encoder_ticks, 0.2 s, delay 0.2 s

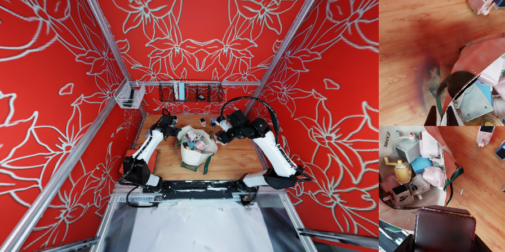R joints 36 81 107 -87 -1 -1, 229 -130 323, 39 31 -87, 62 -78 0, 59. L joints -14 82 73 -46 8 -1, 354 180 198, 51 -29 -81, -32 -94 13, 10. Camera -149 80 879, 64 -1 -77, -1 -100 1
2462,2966,3263,1063,2039,2032,59,1887,2982,2884,1527,2139,2038,10

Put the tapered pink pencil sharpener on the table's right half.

2282,3134,3380,1141,2036,2025,19,1887,2982,2884,1527,2139,2038,0
